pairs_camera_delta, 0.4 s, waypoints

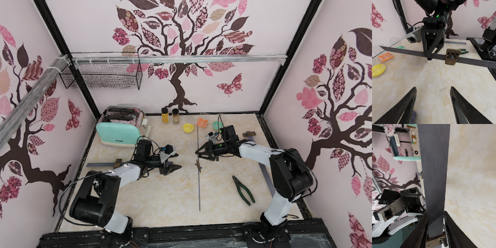R 67 154 891, -88 28 38, 47 63 62, 27. L -43 182 857, 90 6 43, 25 72 -64, 60. Camera 889, 2 -67 -74

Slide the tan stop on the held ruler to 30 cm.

R: position x=-9 y=-28 z=-19 rotation rx=+1.2 ry=-11.9 rz=+5.4 grip=-27 | L: position x=+27 y=-22 z=-34 rotation rx=+2.2 ry=+10.1 rz=-4.5 grip=+1
